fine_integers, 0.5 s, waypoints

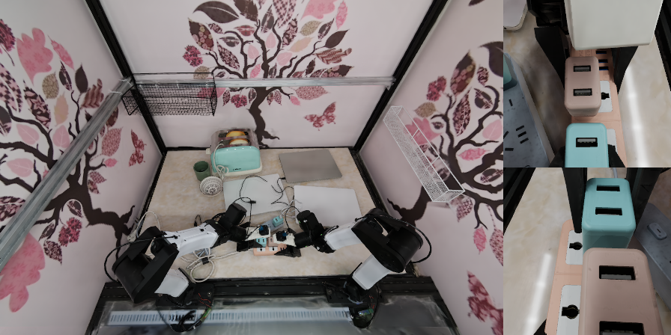R 161 -39 19, -6 83 -56, 100 6 -1, 49. L 170 32 60, -1 -72 -69, -100 3 -1, 26. Camera -123 63 877, 64 -1 -77, -2 -100 -1
16115,-3885,1872,-15729,-16651,-8299,4886,17038,3235,5963,17126,-17773,7484,2607

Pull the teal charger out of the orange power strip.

15571,-4479,904,-16183,-16707,-7802,637,16844,6183,10321,16960,-17789,7524,0
